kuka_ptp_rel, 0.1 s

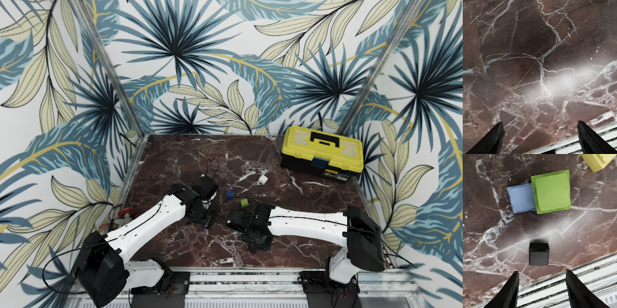R joints 69 97 69 -64 7 94, 124 -41 79, 9 -6 -99, -42 -91 2, 50. L joints -38 74 56 -62 -3 -12, 197 164 110, 15 -6 -99, -43 -90 -1, 78. Camera -111 60 885, 63 -1 -78, -1 -100 1

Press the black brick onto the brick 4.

R: PTP_REL {A1 0.60, A2 0.32, A3 -0.30, A4 0.57, A5 0.48, A6 1.03}
R: GRIP(51.4)
L: GRIP(78.4)
